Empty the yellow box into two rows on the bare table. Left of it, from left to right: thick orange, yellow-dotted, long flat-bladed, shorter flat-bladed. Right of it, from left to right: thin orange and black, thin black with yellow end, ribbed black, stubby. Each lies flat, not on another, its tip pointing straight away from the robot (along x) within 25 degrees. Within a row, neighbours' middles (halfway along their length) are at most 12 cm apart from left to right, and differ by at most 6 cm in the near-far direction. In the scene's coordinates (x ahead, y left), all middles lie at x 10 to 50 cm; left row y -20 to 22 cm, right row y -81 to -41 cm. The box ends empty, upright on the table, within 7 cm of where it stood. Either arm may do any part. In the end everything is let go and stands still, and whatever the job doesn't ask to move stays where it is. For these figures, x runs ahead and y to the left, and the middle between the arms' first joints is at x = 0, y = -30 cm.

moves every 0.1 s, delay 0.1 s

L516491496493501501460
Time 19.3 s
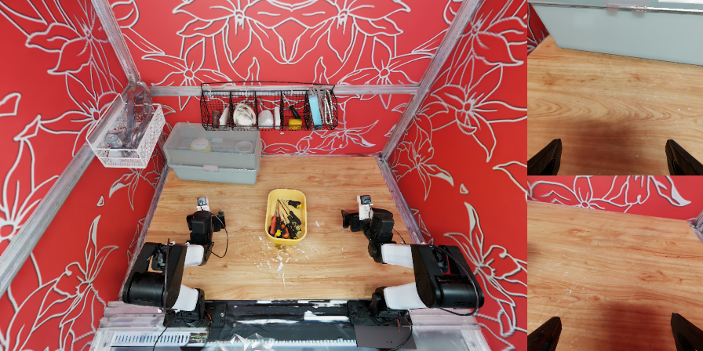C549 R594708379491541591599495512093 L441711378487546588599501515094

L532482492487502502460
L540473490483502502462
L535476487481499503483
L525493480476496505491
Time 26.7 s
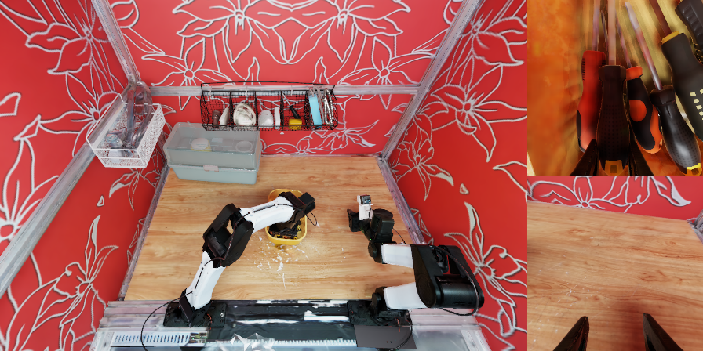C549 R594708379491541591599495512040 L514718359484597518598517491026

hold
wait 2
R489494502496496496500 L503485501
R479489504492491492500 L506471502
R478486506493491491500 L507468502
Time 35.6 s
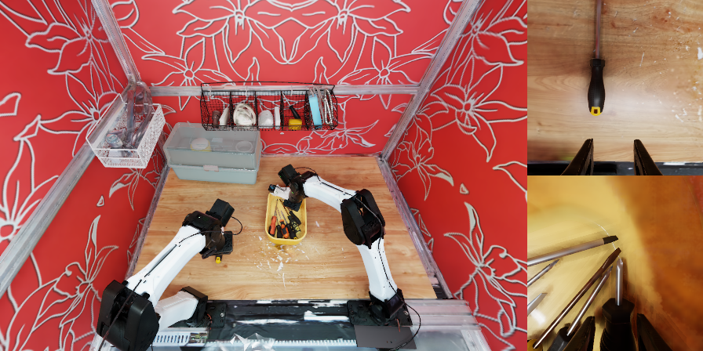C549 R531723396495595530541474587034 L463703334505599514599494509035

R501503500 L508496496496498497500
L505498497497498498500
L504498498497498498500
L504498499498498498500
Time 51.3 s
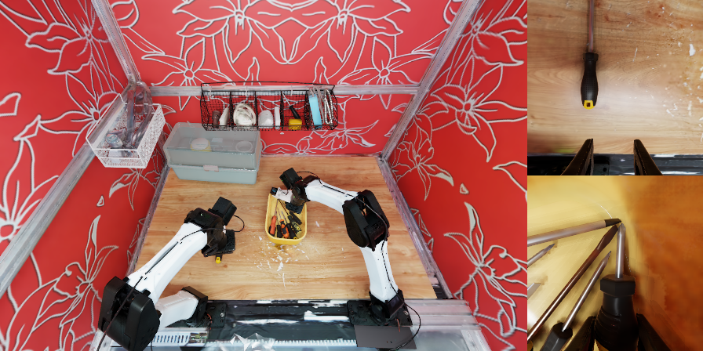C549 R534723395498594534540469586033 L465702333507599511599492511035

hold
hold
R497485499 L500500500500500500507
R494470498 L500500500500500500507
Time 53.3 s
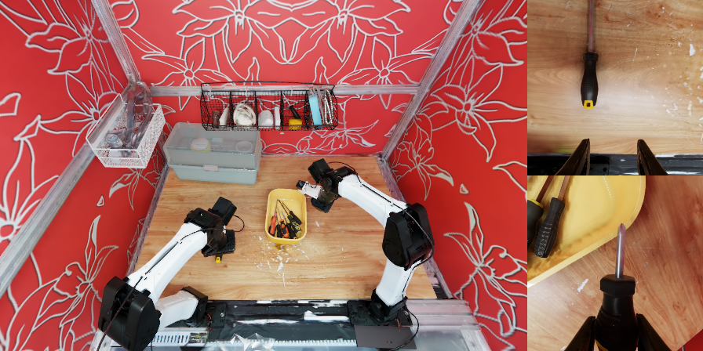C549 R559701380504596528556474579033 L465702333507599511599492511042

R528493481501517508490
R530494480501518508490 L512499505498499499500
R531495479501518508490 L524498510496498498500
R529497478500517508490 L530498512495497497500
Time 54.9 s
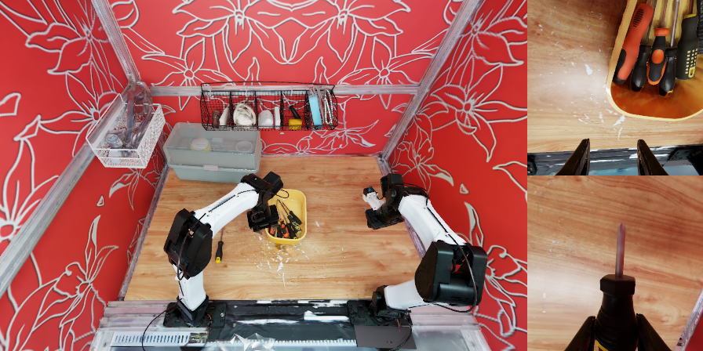C549 R606702357503598518598494520033 L505699351519598491596483521042

R522521481501511505490 L535501506488494498500
R522523485503507504490 L534503504487495499500
R521523488504503503490 L531504503487495499500
R515516494505500502490 L523504500489496500500
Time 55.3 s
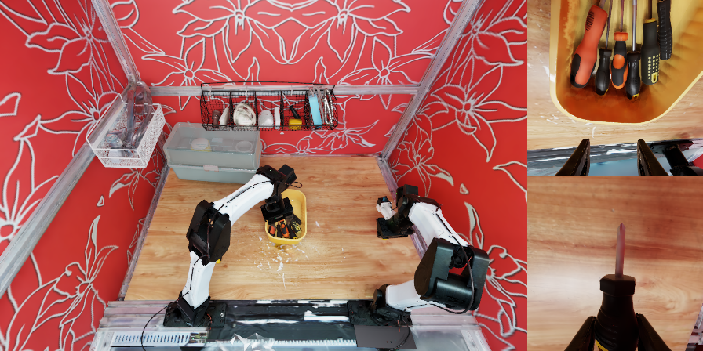C549 R615710349500599513600499504033 L518698356524596485595481526042

R508516499505497501490 L512511496491496501500
R503518501504496501490 L505515493493497502500
R501521500503496501490 L504518494494498502500
R501520499503497501490 L504520495495498502500
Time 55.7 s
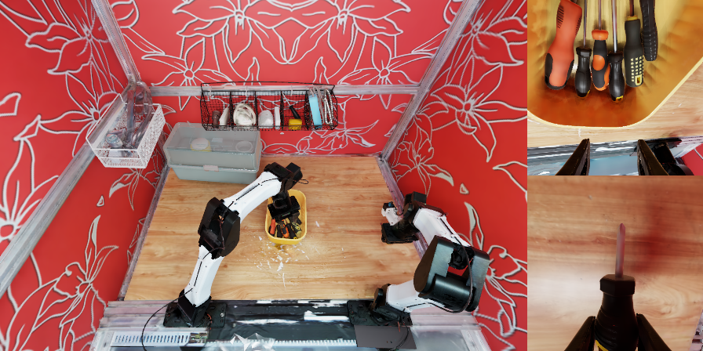C549 R620715347500599514600499503033 L523700358526595481594481529042

R500516500503497501490 L504521496495499502500
R500512501503497501490 L503519496496499502500
R499511501503498501490 L502518496496499502500
R498512500503498501490 L502517496496499502500
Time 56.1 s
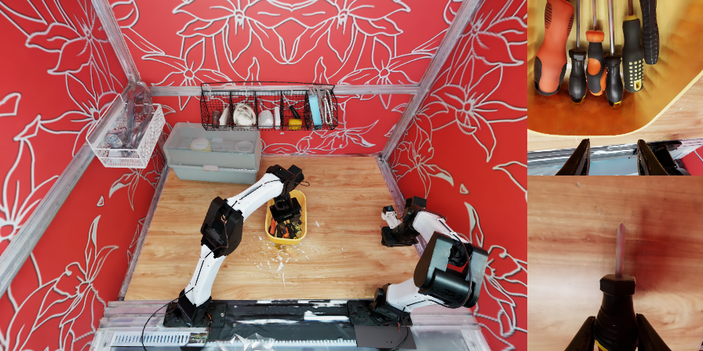C549 R622720347500599515600499504033 L525703358526595480594481529042

R497512498502498501490 L501518496496499502500
R497511499502498501490 L501518495496499502500
R497508499502498501490 L500516495496499502500
R496506500502498502490 L499513494496499502500
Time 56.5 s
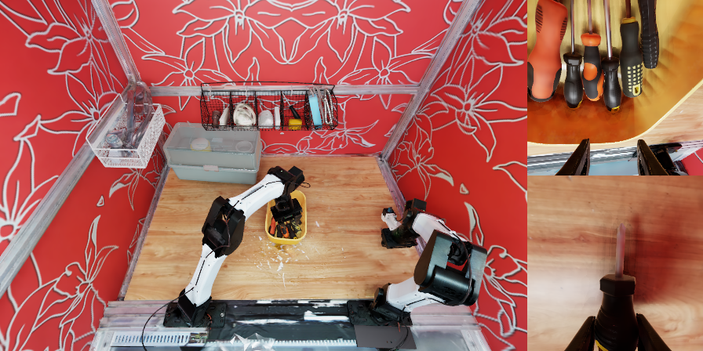C549 R622722347500599515600499504033 L526705358526595480594481529042

R496504499 L499511495496499502500
R495504499 L498511494495499502500
R494503499 L498511494495499503500
R494503499 L498510494496499503500
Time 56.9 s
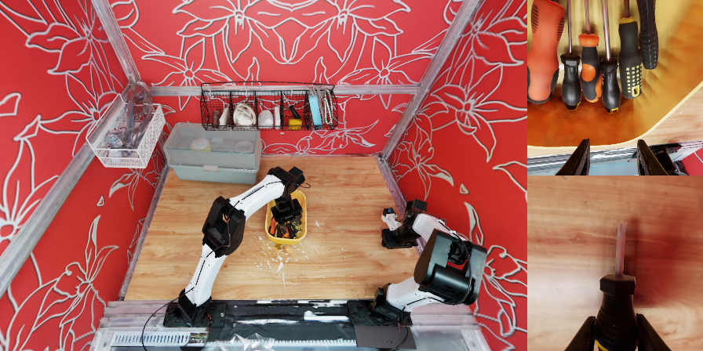C549 R623723347500599516600499504033 L526705358526594480594480529042

R495502499 L497508495496499502500
R496501500 L497504495497499502500
R498499501 L498502496
L498501498
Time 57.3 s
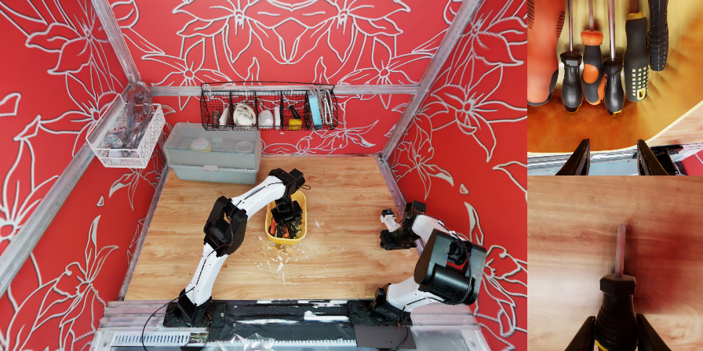C549 R622724346498599516600501505033 L526708357525594477594483531042

L499501498
hold
hold
hold
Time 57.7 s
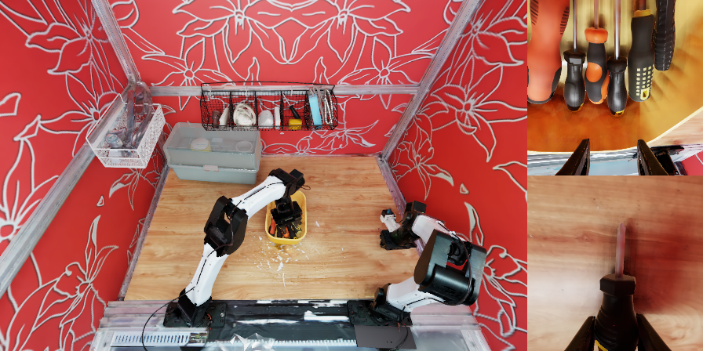C549 R622724346498599517600501506033 L526708357524594476594484531042

hold
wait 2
R500500500500500499514 L503511497501499499500
R500500500500500499513 L507523492
R500487500500500499512 L510531490
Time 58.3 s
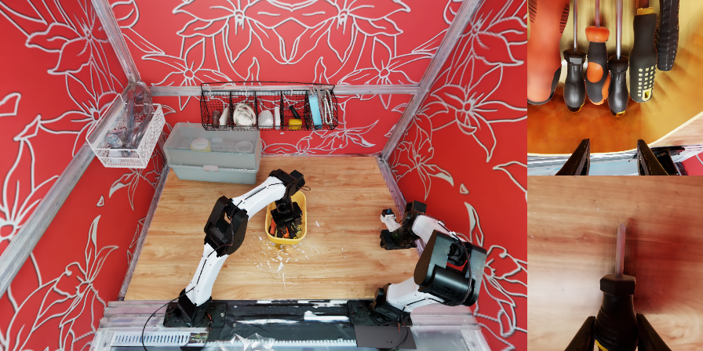C549 R622723347498598517600501506039 L525710356523594475594486532042

R500474500 L515528495503499497500
R497461500497499502500 L516521502505498496500
R494455500496497505500 L513518501503498497500
R491460496493496507500 L510516500502499498500
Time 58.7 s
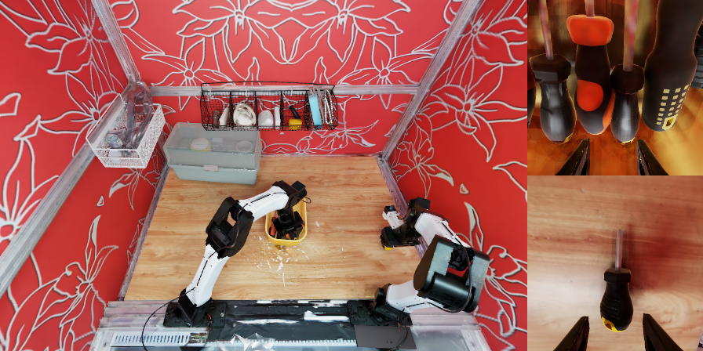C549 R622716348499598519600500506045 L528720353523594476594485532042

R484471491492495509500 L507512500
R480480487490495509500 L504509499
R479486488491495508500 L503506499
R481488491492496507500 L502505499
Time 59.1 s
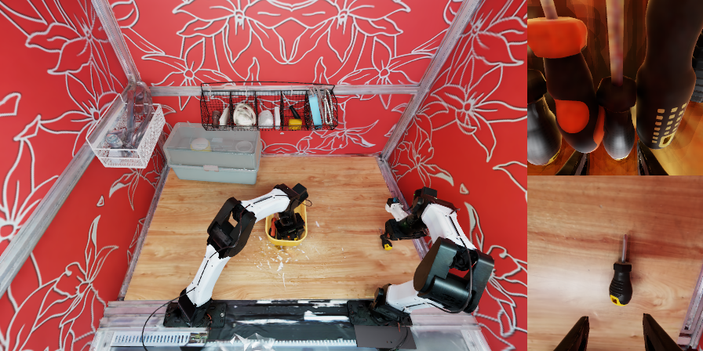C549 R620706348493599515599505509045 L530722353525594477593484532042

R485490493494497506500 L502505499
R488490495495498506500 L502505499
R489491496495498505500 L502505499
R489491497496498505500 L502504498
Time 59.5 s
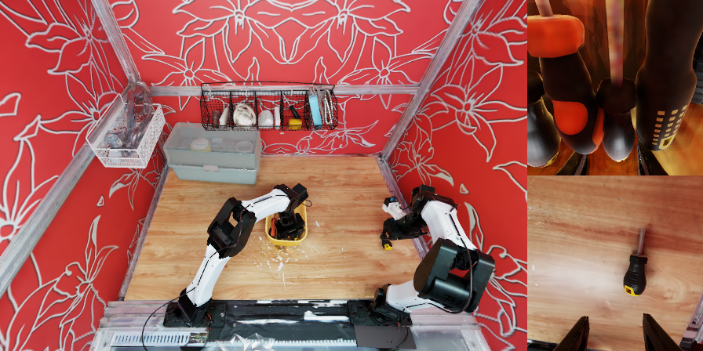C549 R616703346489599511599510512045 L530722353525594477593483533042

R489492498496497505500 L502504498
R491494498496498504500 L501504499
R493496499496498503500 L500503499
R495498499497499503500 L499502499
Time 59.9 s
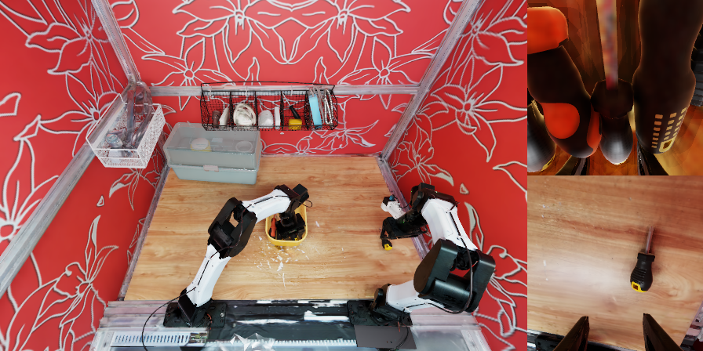C549 R614701345486599509598512513045 L530723353525594478593483532042

R496499499497499503500 L499502499
R497499500498500502500 L499502499
R498499500498500502500 L499502499
R498499500 L499501499
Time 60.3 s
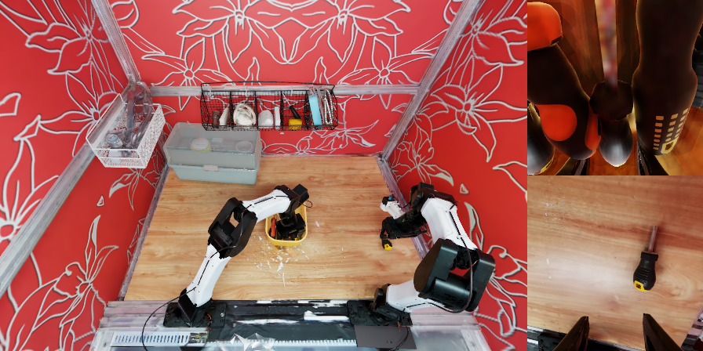C549 R613701345485599508598514514045 L530723353525594478593483532042

L499501499
L499501499
L499501499
L499501499
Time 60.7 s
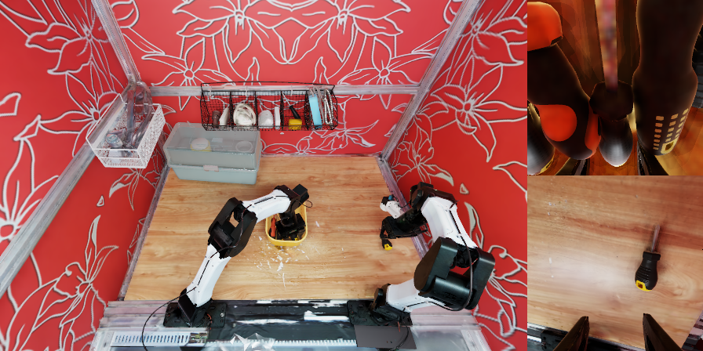C549 R613701345484598507598515513045 L530723353525594478593483532042

L499501499
hold
hold
hold
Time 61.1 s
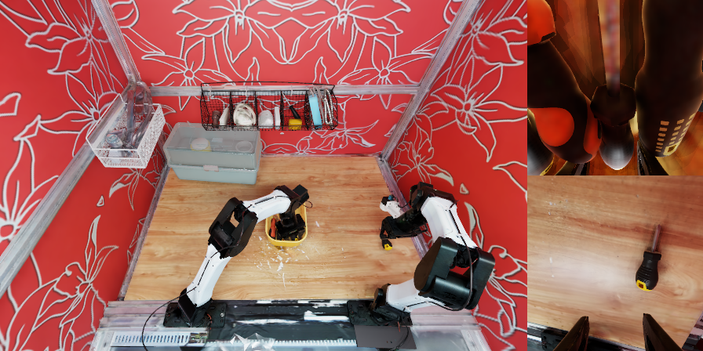C549 R613701345484598507598515514045 L530724353525594477593483532042

hold
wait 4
L499499500500500500460
L499499500500500500460
L500498501501500499476
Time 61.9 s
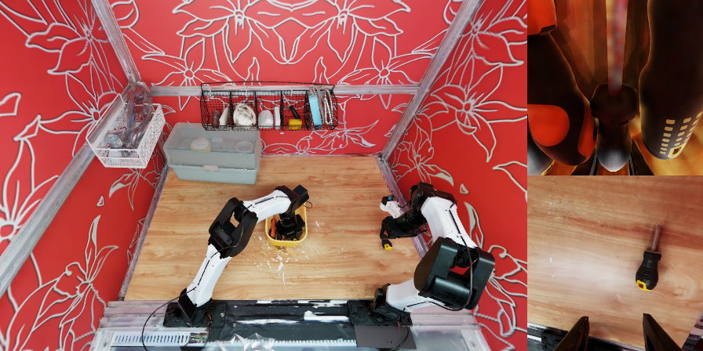C549 R613701345484598507598515514045 L530724352524594477593484532026

L500498501501500499476
L500498501501500499476
hold
L500498501
hold
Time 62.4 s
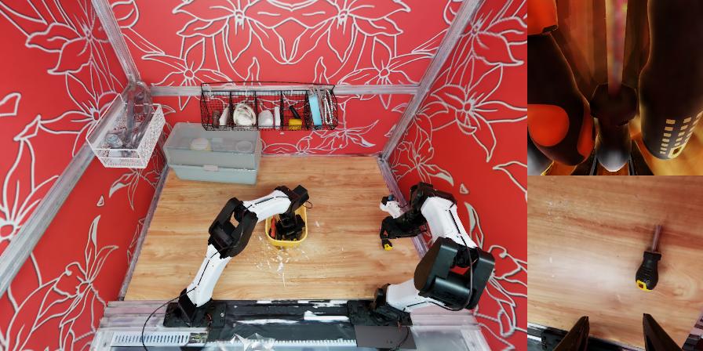C549 R613701345484598507598515514045 L530724352524594477593484532026

hold
hold
L500498501
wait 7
R501500501500500500481 L500484501
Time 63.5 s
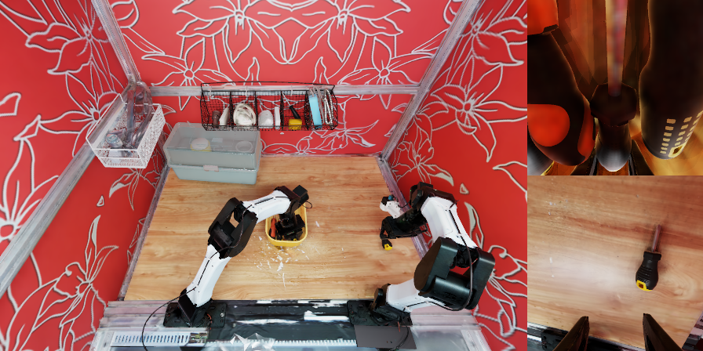C549 R613701345484598507598515514045 L530724352525594477593483532026

R501500501500500500481 L500469502
R501500501500500500489 L501465502
R489499504 L503453504
R477499507499499501500 L502447504502500498490
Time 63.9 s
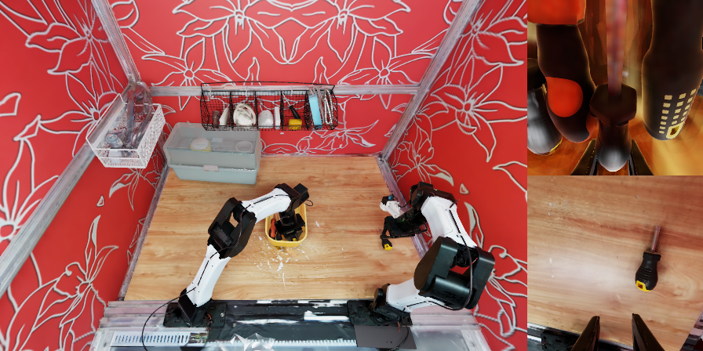C549 R612701345484598507598515514026 L529720351522594475594486533026

R468498510 L501441504502500498490
R477498507 L502453504503500497490
R475498509499503501500 L488462498502501498490
R470498511499503502500 L475470494501502500490
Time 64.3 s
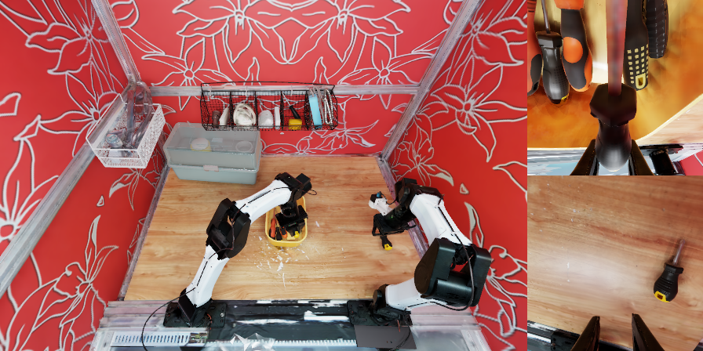C549 R604700348483598505597516518026 L530707352523594476593485533025

R461498514499502502500 L466471494501503500490
R472499510499503502500 L474477498502503499490
R473499510499505502500 L472486498502505500490
R470498511499505501500 L468494496502507501490
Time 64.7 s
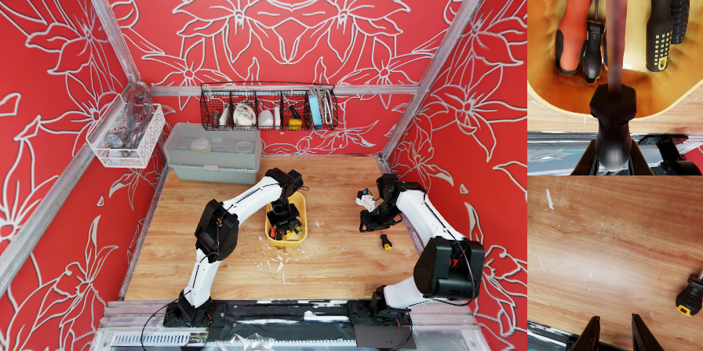C549 R593700351482598504596517520026 L521700349522594474594487532025

R462498514499503501500 L459499493502509502490
R470498511499503501500 L468496498503507501490
R473499511499504502500 L469494500504508500490
R471499511499504502500 L468495499505509500490
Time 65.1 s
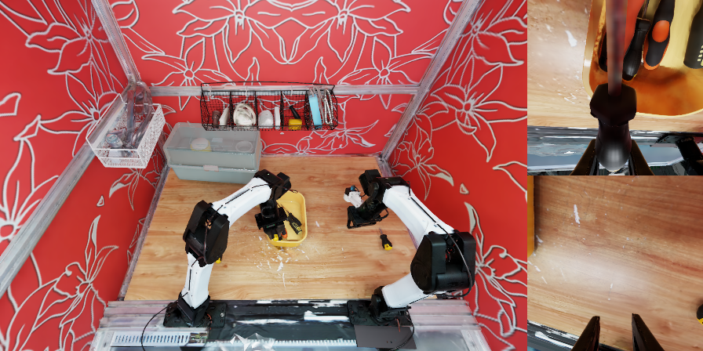C549 R582699355481598503596518520026 L509700345517594471596491527025

R463499514499503502500 L460498495503510502490
R470499511499502502500 L469496499504508501490
R470499511499503502500 L469496500504508501490
R469498512499504501500 L466497498503509501490
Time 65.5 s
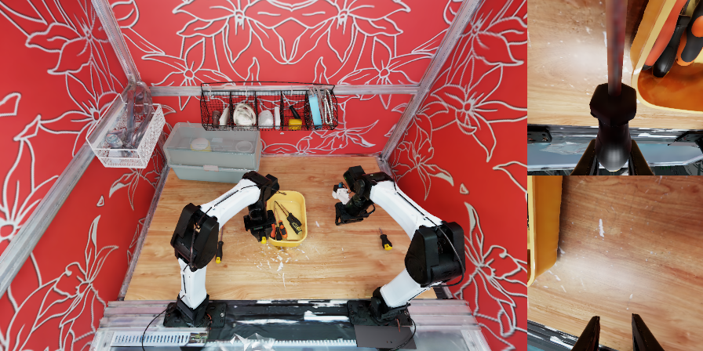C549 R571699358479598501596520521026 L498700343513594470598493521025

R462498513499503501500 L458499495502510502490
R470499510 L467497498503508502490
R472500510498503501500 L467500498503509502490
R471499511498503501500 L465503497503510502490
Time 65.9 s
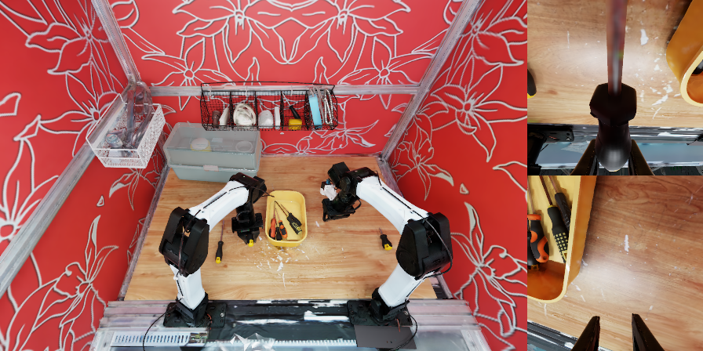C549 R560698362478598501595521522026 L487701340509595469599495515025

R463499514498502501500 L458507495502510503490
R471500507 L468504499503509502490
R472500506497502501500 L478514502504509502490
R472500507497503501500 L485526504504509501490
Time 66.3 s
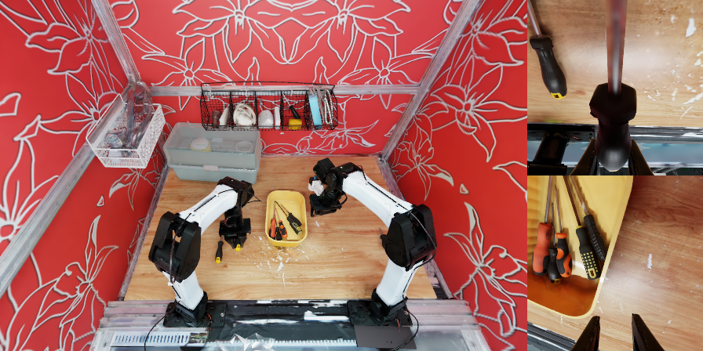C549 R549698366477597501595523522026 L476703337504594467600499509025

R464500511497502501500 L484538504503508502490
R472501506497501500500 L489528509505506501490
R472503505496502500500 L495530514506504499490
R474503505496502500500 L499535516506503499490
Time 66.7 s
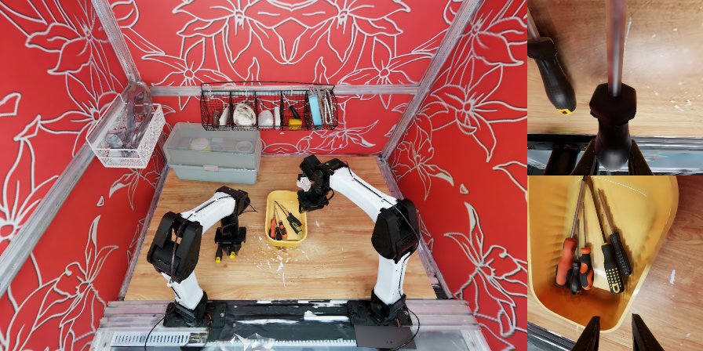C549 R538697370475597500594525523026 L471712334500594466600501503025

R470504508497502500500 L499540513504502499490
R474505505497501500500 L500535513504501499490
R483511501497502499500 L501521515505501499490
R492516500497502499500 L502510516505501499490
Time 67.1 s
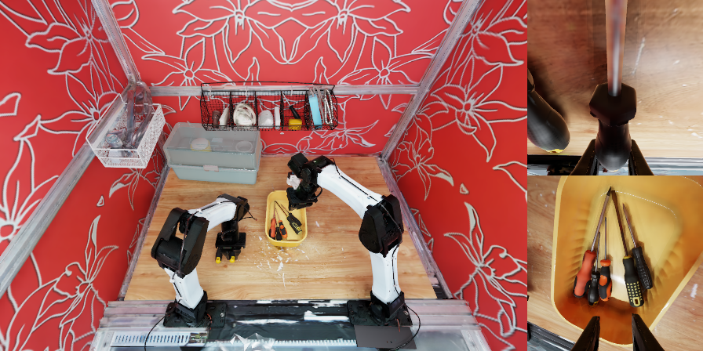C549 R528698373473596500594526523026 L470722334500594466600501502025

R495519500497502498500 L502505514504501499490
R495520500498502498500 L501504511503501500490
R495519500 L500504510
R496518500 L500504509
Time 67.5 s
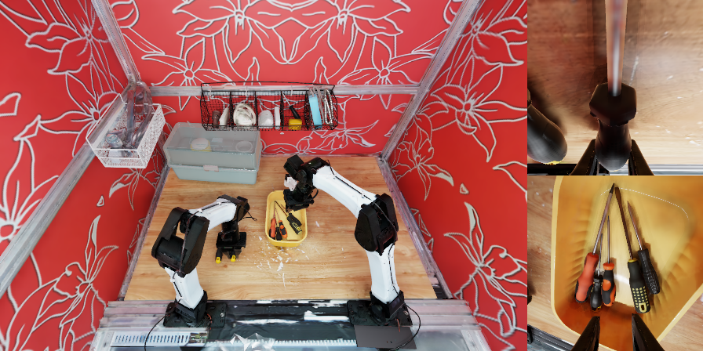C549 R526701373474597498594526521026 L470724335500595468600500501025

R498517501 L500503508
R498518501 L501501507
R498519500 L501500506
R499518499 L501499504
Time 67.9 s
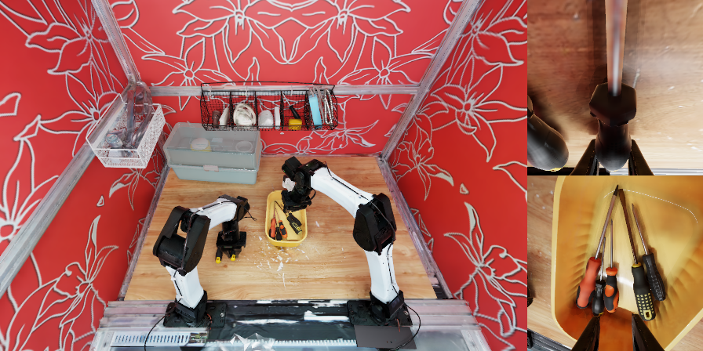C549 R524703374474596498594526521026 L470724337500595469600500501025

R501515499 L501499502
R502512500
R503511500
R503510499
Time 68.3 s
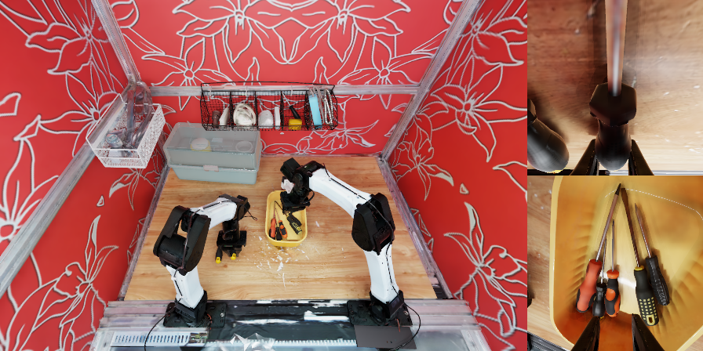C549 R523705374473596498594526521026 L470725338500595470600500500025

R503510499
R503509499
R503507499
R502503500
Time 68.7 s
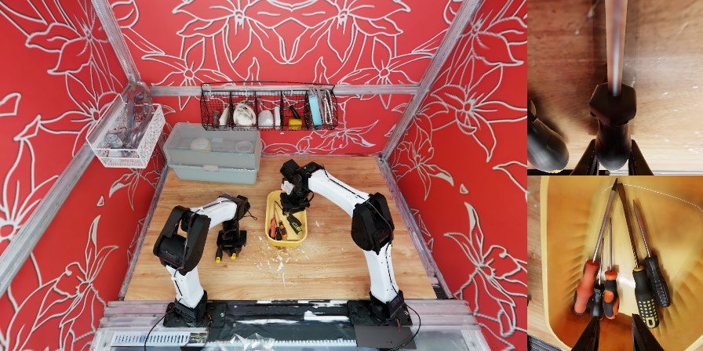C549 R524707373474597497595526520026 L470724338500596470600500500025

hold
hold
hold
hold
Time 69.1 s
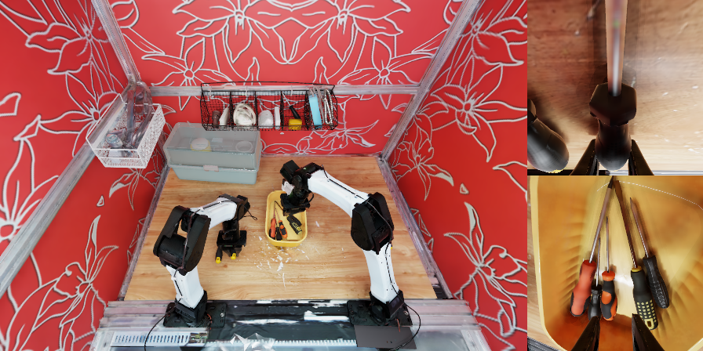C549 R524708373475597497595525520026 L470724338500596470600500500025

R494511496 L500500499500500500518
R488524492 L500499499500500500518
R486534492 L500487499500500500516
R485535496 L500475499
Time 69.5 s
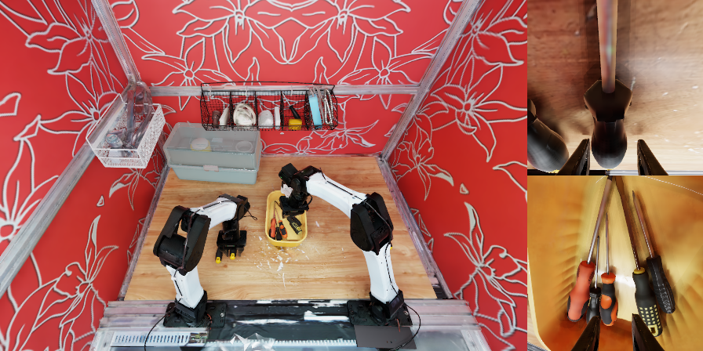C549 R523712371476597496595524520026 L470724338500595470600500500042

R488529503 L500464499502497498500
R491523506 L500459497504494497500
R493517505 L498462494504493497500
R494510504 L498476494502494498500
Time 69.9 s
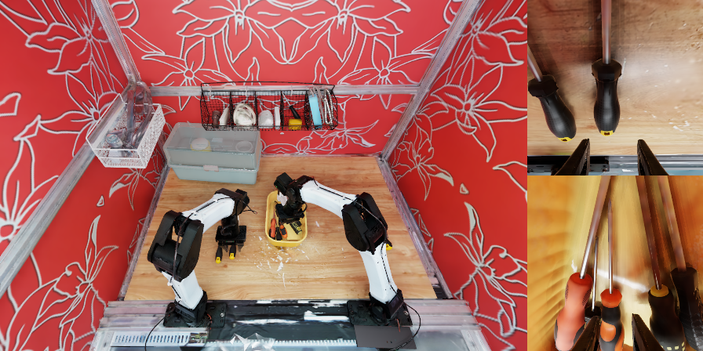C549 R520721370476597496595524520026 L471715339502597474600499502042

R496506502 L499482494501493498500
R497503501 L500484494501493497500
R498503501 L501482495502492496500
R499503500 L501482497503493496500
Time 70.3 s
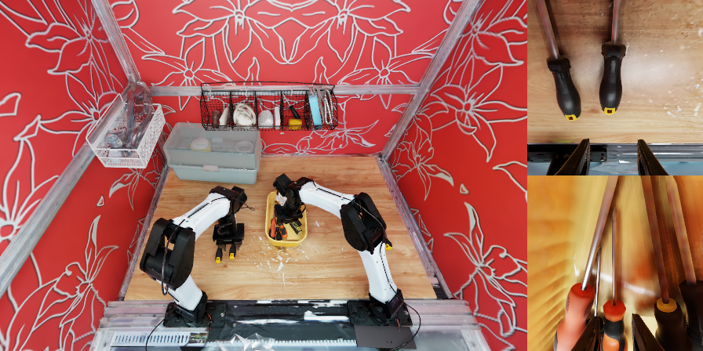C549 R518723371475597498595525520026 L470709337504597476600498506042

R499503500 L502484498503493497500
L502487498502494497500
L502488498502494497500
L502488499503495497500
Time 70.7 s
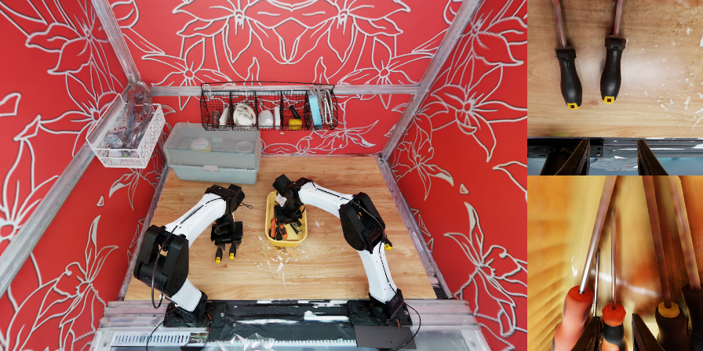C549 R518724371475597497595525520026 L470705337506598479599496510042

R499500500 L502488499503495497500
L502491500502496497500
L502494501502496497500
L502496501501497498500
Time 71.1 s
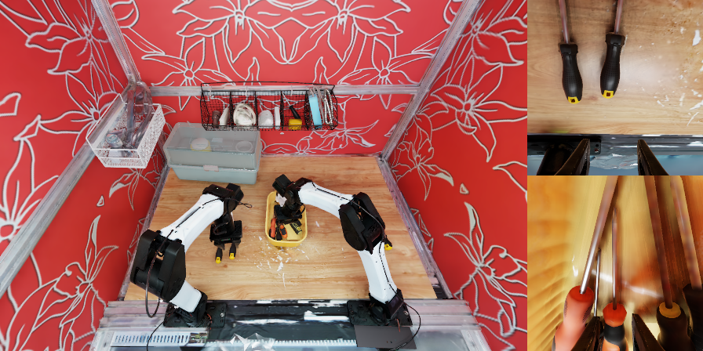C549 R518724371475597497595525520026 L470703336508598481599494512042

L502497501501497498500
L502497501501497498500
L502497501501498498500
L502497501502498498500
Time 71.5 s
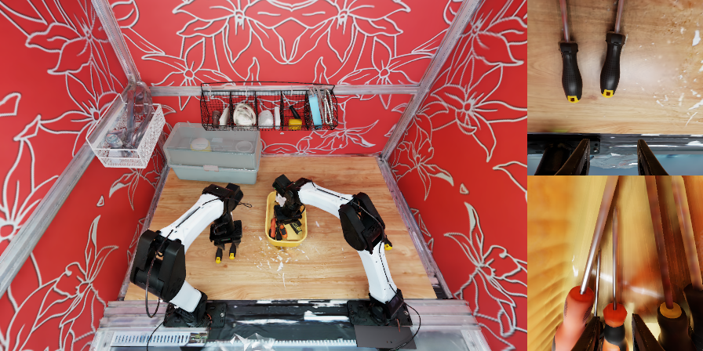C549 R518724371475597497595525520026 L470702336509598480599494513042

L501497501
hold
hold
L500502501
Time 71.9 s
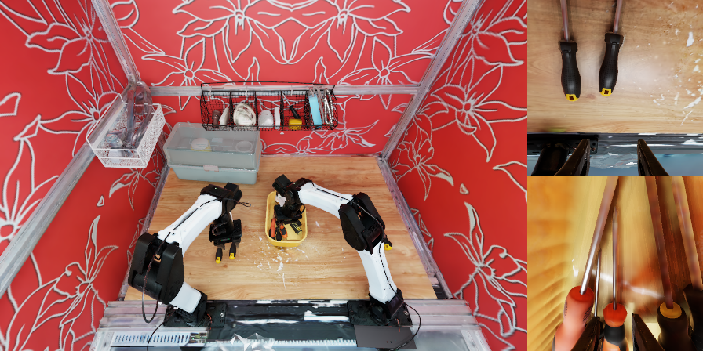C549 R518724371475597497595525520026 L470701336510598482599492515042

L500502501
L500502501
hold
hold
hold
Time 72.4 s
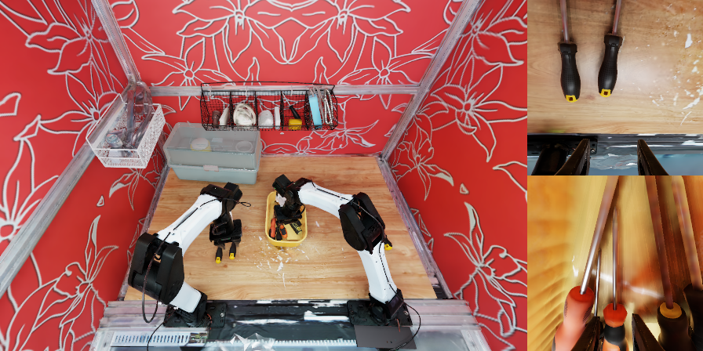C549 R518724371475597497595525520026 L471701336511598483599492515042

hold
hold
hold
R500500501500499500474
R500500501500499500474
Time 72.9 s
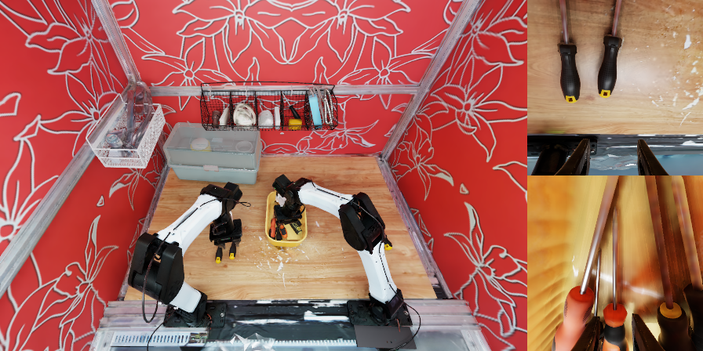C549 R518724371475597497595525520022 L471701337511598483599492515042

R500500501500500500483
R500499501500500500483
R500499501500500500483
hold
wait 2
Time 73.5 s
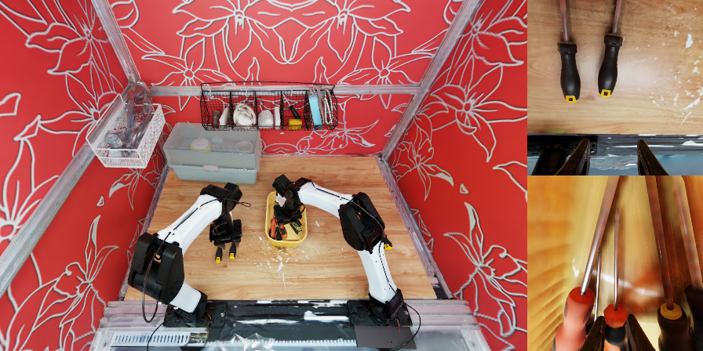C549 R518724371475597497595525520017 L470702336511598483599492515042

hold
R502485502
R503470504
R503470504
R505464501
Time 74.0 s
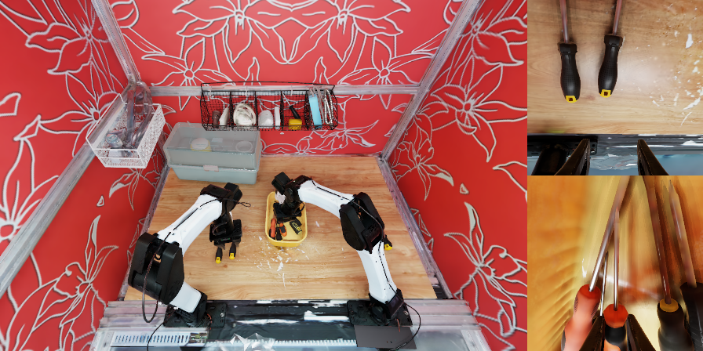C549 R517720372475597498595525520017 L470702336511598483599492515042

R510461497
R510454497
R518451494
R526452489
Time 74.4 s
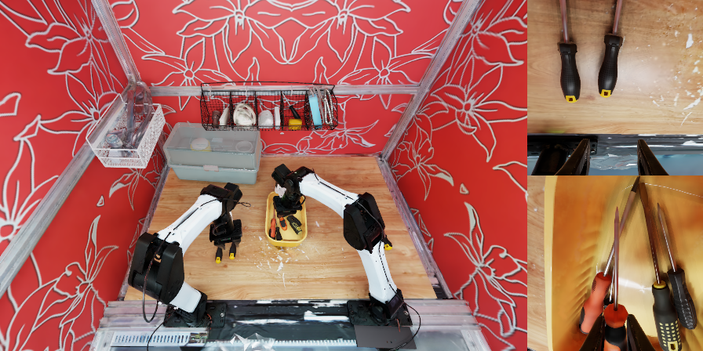C549 R517711374475597498595525520017 L470702336511598482599492515042

R531456486
R538464484500501499490
R542475481501502497490
R547486478501503496490
